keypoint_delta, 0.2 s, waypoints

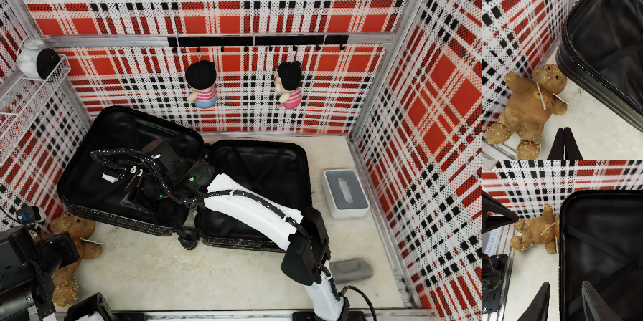R -285 580 363, -84 53 10, 9 -4 99, 36. L -441 626 269, -33 62 71, 91 0 42, 0. Camera 885, 0 77 64, 100 1 0

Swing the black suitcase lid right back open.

R497507501502501494503502503 L500500500500500500500499500
